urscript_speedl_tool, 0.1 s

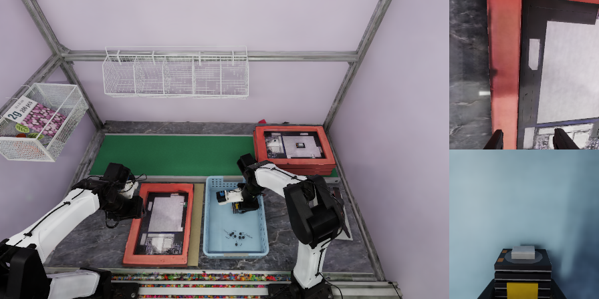R 69 850 402, -26 96 -6, -13 2 99, 36. L -301 788 344, 17 97 15, 98 -18 5, 45. Camera 873, 1 78 63, 100 -1 0

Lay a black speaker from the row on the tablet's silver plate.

speedl(in_tool([0.119, -0.049, -0.200, -0.14, 0.25, -1.01]), a=5) # right
rq_move(186) # right
speedl(in_tool([0.003, 0.294, -0.024, -1.30, 0.77, -0.48]), a=5) # left
rq_move(132) # left
